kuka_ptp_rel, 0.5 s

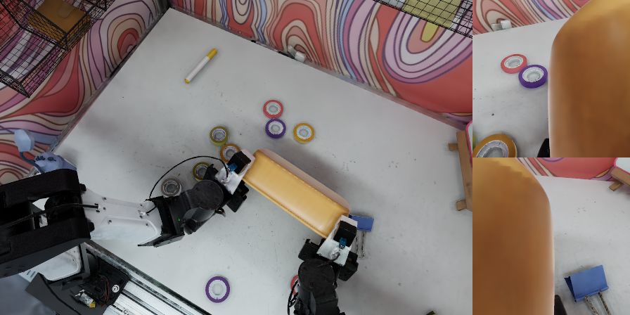R joints 43 94 22 45 39 13, 331 -146 74, 94 -1 -35, 2 -100 7, 3. L joints -41 102 30 50 -24 -5, 360 84 75, 91 -24 -35, -27 -96 -6, 3. Camera 142 -12 742, 32 18 -93, 47 -88 -1

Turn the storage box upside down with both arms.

R: PTP_REL {A1 2.62, A2 15.86, A3 -3.48, A4 22.25, A5 3.75, A6 -3.65}
R: GRIP(0.0)
L: PTP_REL {A1 -1.58, A2 12.65, A3 -3.99, A4 18.91, A5 -1.93, A6 2.43}
L: GRIP(0.0)
